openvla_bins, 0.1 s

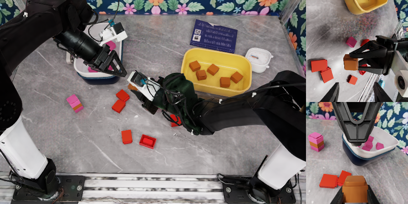R -50 -46 699, -75 -35 57, 51 -85 15, 31. L -103 -89 653, 68 49 54, 53 18 -83, 54. Camera 701, -1 -48 -88

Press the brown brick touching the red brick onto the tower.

128 127 128 128 128 128 0 128 128 129 129 128 128 149
